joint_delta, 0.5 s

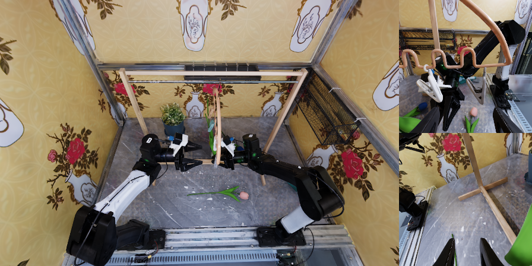R joints 23 92 48 14 -59 -5, 299 -25 182, 9 96 -27, 92 -18 -35, 30. L joints -20 71 44 28 71 -3, 236 52 323, -2 -100 1, -100 2 3, 65. Camera -129 62 894, 64 -2 -77, -2 -100 1

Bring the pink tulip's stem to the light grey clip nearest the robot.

R528563630073636153501 L497492486506500495501
